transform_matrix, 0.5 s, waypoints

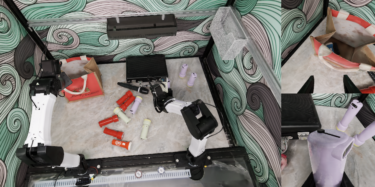R 423 -220 82, 75 -41 -51, -30 -91 29, 35. L 380 358 302, 60 29 -75, 55 -82 13, 46. Camera -111 -27 979, 50 -2 -87, -7 -100 -2
right matrix: 0.584 -0.301 0.754 0.423 0.065 -0.908 -0.413 -0.220 0.809 0.290 -0.511 0.082; gripper: 0.035
left matrix: 0.580 0.554 0.598 0.380 0.491 -0.823 0.286 0.358 0.650 0.128 -0.749 0.302; gripper: 0.046

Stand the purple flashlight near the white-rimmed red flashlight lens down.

right matrix: 0.182 -0.621 0.762 0.482 -0.020 -0.777 -0.629 -0.295 0.983 0.099 -0.154 0.102; gripper: 0.024
left matrix: 0.581 0.552 0.598 0.380 0.490 -0.824 0.285 0.359 0.650 0.127 -0.749 0.302
